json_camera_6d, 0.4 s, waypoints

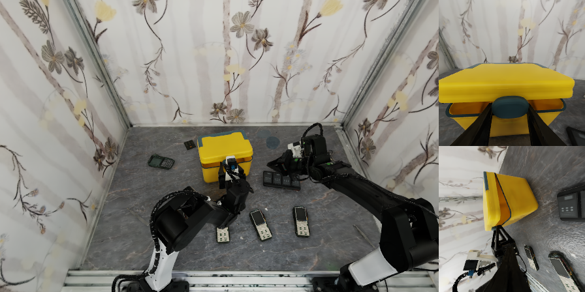R 194 71 868, -71 2 70, 48 74 46, 0. L 37 75 917, -13 -71 69, 99 -12 7, 51. Camera 904, -2 -63 -78
{"right": {"position": [0.194, 0.071, 0.868], "rotation": [0.509, -0.670, 0.541, 0.483, 0.742, 0.464], "gripper": 0.000}, "left": {"position": [0.037, 0.075, 0.917], "rotation": [-0.032, -0.692, -0.721, 0.991, -0.117, 0.068], "gripper": 0.051}}

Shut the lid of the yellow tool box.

{"right": {"position": [0.194, 0.073, 0.869], "rotation": [0.514, -0.663, 0.544, 0.486, 0.748, 0.452], "gripper": 0.000}, "left": {"position": [0.035, 0.094, 0.937], "rotation": [-0.015, -0.707, -0.707, 0.989, -0.113, 0.092], "gripper": 0.048}}
